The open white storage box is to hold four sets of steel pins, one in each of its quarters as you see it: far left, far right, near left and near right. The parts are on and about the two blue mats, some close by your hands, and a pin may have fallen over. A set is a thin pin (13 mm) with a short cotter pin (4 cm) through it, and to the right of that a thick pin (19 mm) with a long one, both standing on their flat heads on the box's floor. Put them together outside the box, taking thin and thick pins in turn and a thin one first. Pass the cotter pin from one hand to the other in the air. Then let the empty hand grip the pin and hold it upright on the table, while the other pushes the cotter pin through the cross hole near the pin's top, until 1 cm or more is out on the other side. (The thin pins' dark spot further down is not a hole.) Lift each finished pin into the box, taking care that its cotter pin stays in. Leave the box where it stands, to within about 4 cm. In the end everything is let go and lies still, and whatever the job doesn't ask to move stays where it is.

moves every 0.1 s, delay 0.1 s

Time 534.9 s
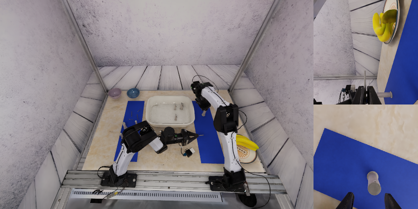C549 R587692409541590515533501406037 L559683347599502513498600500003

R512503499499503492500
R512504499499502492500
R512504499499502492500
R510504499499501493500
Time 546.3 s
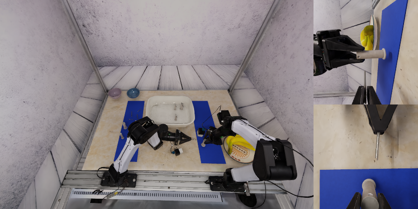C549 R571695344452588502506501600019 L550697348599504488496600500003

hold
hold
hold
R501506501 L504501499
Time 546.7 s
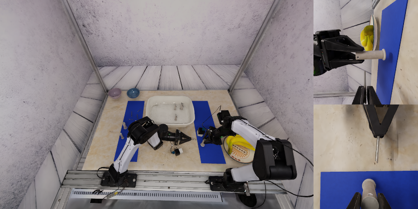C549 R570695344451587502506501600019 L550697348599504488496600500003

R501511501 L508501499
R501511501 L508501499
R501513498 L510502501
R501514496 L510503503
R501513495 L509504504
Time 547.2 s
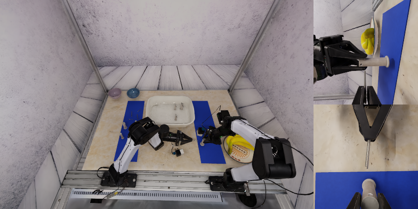C549 R570696345451587504506499600019 L552696347599503487497600501003

R501512495 L508506504
R501511496 L507508504
R501512496 L506509504
R501512495 L504509503
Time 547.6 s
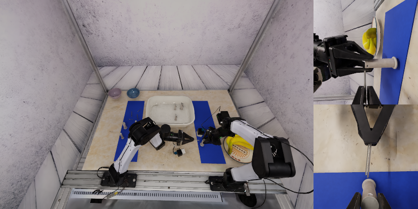C549 R570698345451587504506499600019 L554695347599503487498600501003

R500512495 L503510503
R500512495498500498490 L502511504
R500511495498500497490 L502510504
R500510495498500496490 L502510504
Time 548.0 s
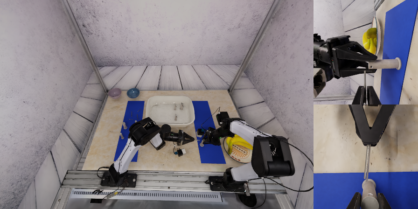C549 R570700345451587504506499600019 L555695347599503487498600501003

R501509495498501496490 L502510503
R501509495498500496490 L501510502
R501509495498500496490 L500506500
R501509494498500496490
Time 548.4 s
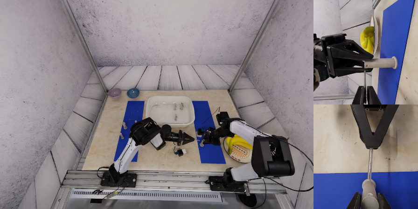C549 R570700345451587504507499600019 L555697347599504488496600500003

R501509495498500496490
R501509495498500497490
R501509495498500497490
R501509495498500497490
R501509495498500497490
R501509495498500497490
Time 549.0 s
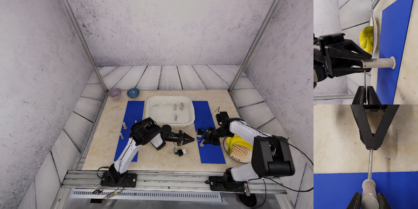C549 R570700345451587504507499600019 L555698347599504488496600500003

R501509495498500497490
R501509495498500497490
R501509495498500497490
R502509495498500498490
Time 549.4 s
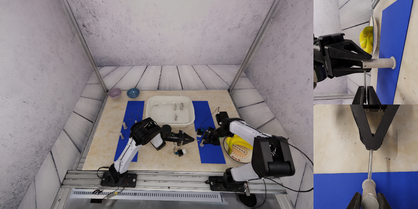C549 R570700345452588504507499600019 L555698347599504488496600500003

R502508495498500498490
R501506495498500498490
R501505495498500498490
R502504495498500498490
R502504495498500498490
R502504495498500498490
R501504495498500498490
R502504495498500498490
R502504495
R502504495
R502504495
R502504495
R502504495
R502504495
R502504495
R502504495
R502504495
R502504495 L501500500
R502504495 L503500500
R502504495 L504501501
R502504495 L505501501
R502504495 L505501502
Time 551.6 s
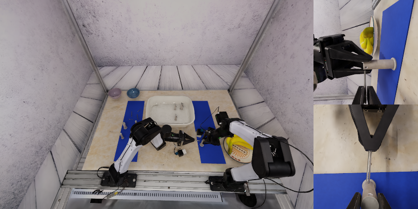C549 R570700345452588504507499600019 L555697347599504487496600500003

R502504495 L505503502
R502504495 L505504503
R502504495 L506505503
R502504495 L504506503
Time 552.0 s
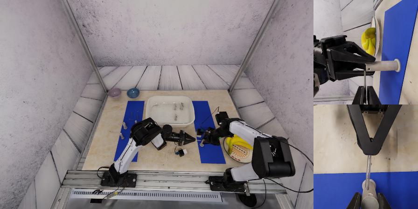C549 R570700345452588504507499600019 L557696347599503487497600501003

R502504495 L503508503
R502504495 L501510503
R502504495 L501509503
R502504495 L501509503
R502504495 L501509503
R502504495 L501509503
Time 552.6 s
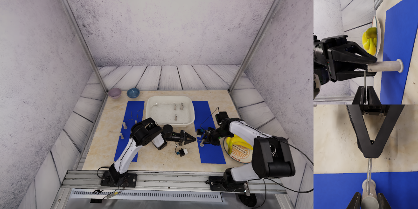C549 R570700345452588504507499600019 L557696347599502487498600501003

R502504495 L501507502
R502504495 L500504501
R502504495
R502504495
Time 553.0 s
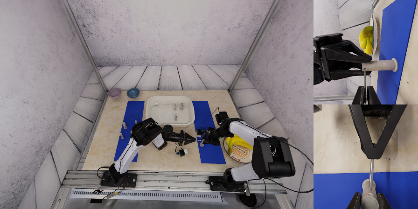C549 R570700345452588504507499600019 L558698348599504488496600500003

R502504495
R502504495
R501504496497500497490
R500504496496500496490
R500504496496500494490
R500504496496500492490
R499505496496500490490
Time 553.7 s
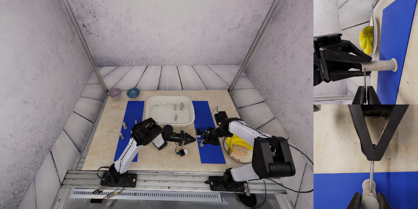C549 R569700345455589504507499600019 L558698348599504488496600500003

R498505496495500488490
R499505496496501491490
R501506496496502495490
R502506496496502498490
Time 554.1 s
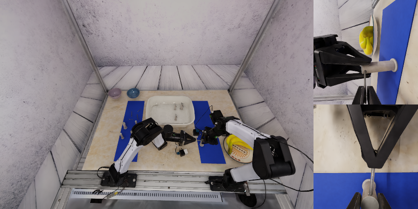C549 R568699345464593503505499600019 L558698348599504488496600500003

R503506496496501498490
R503506496496501498490
R503506496496501499490
R503506496496501498490
R502506496496501498490
R502506496496501499490
R503506496496501499490
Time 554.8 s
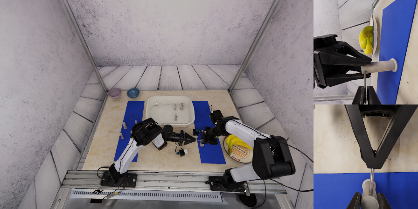C549 R568699345464593503506499600019 L558698348599504488496600500003

R503506496496500499490
R503506496496500499490
R503506496496500499490
R503506496496500499490 L502499500
R503506496496500499490 L504499500
R504505496497500502490 L507499499
R505505495497500505490 L509500498
R506505495498500509490 L511500498
R506505494499500512490 L512500499
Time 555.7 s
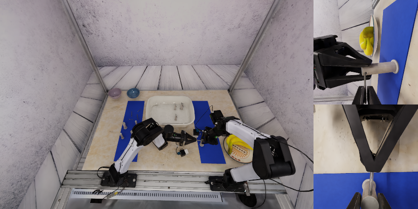C549 R568699345462592503507499600019 L559698347599504487496600500003

R505505494499499511490 L514500499
R504504494499498508490 L514500498
R504504495499497505490 L511500499
R503504495499497502490 L510500499
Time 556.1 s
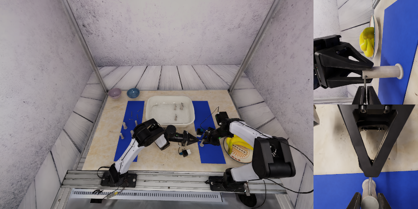C549 R570700345452588505509499600019 L562698347599504487496600500003

R502504495498498501490 L510500499
R502504495 L510500499
R503504495 L510500499
R502504495 L510500499
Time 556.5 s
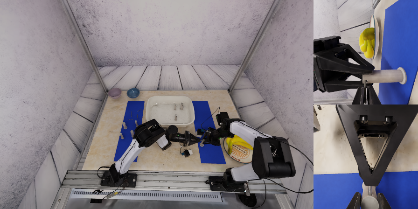C549 R570700345451587505508499600019 L565698346599504487496600500003

R502504495 L508500500
R502504496 L506500500
R502504496 L503500500
R502504496 L503500500
